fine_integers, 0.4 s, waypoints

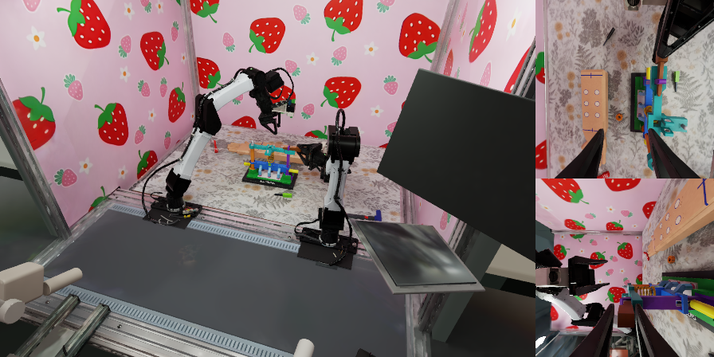R 314 -117 175, 48 88 0, 0 0 -100, 29. L 361 2 233, 13 -37 -92, -99 -5 -12, 57. Camera -871 -350 872, 78 25 -58, 30 -95 0
31365,-11674,17540,-15394,3876,-3891,2919,36082,181,23307,20898,-20344,5260,5656

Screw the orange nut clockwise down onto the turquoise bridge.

31314,-11683,17459,-15409,3886,-3860,2998,45329,9271,16590,22256,-17862,6148,5722
